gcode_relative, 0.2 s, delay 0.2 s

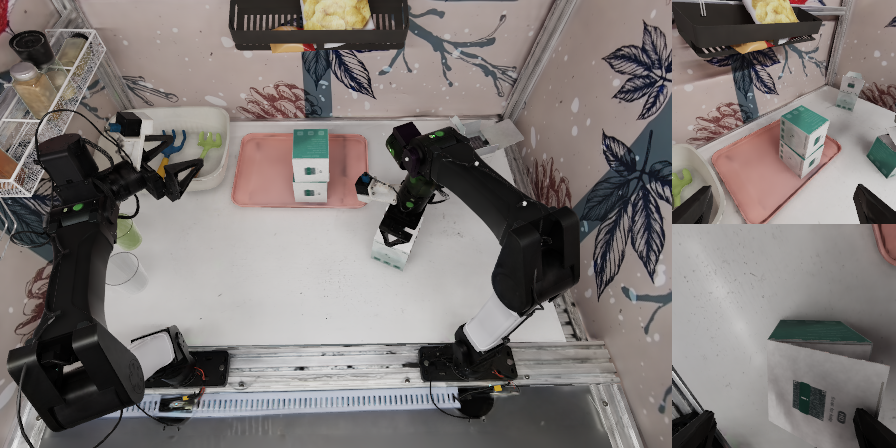R 261 -163 153, -3 16 -99, 89 -44 -10, 88. L 331 262 319, 71 -68 -19, -68 -73 2, 88. Camera -172 -15 867, 53 -2 -85, -2 -100 1

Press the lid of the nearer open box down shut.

T1 G91 G1 X0.1 Y-0.3 Z-5.1 A0.0 B0.0 C0.0 S88.7
T2 G91 G1 X0.0 Y0.0 Z0.0 A0.0 B0.0 C0.0 S89.0
